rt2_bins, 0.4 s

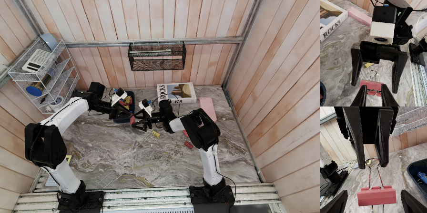R 339 60 162, -9 100 -4, 93 7 -35, 80. L 353 87 212, 2 -87 -49, -90 -23 37, 20. Camera -142 -72 857, 64 -1 -77, -4 -100 -2

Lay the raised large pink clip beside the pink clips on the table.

0 127 131 127 128 128 128 23 128 128 128 128 128 128 233
